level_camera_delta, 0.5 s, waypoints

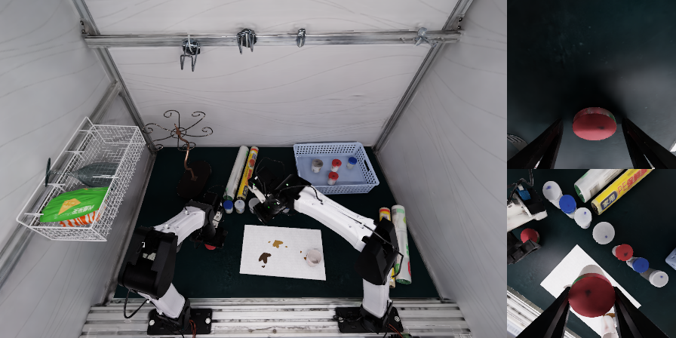R 38 747 397, -22 94 25, 78 1 63, 52. L -172 892 342, 0 100 0, 96 0 -26, 81. Camera 905, -1 78 62, 100 1 0

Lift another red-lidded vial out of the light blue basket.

R450573474495491494490 L500500500500500500501
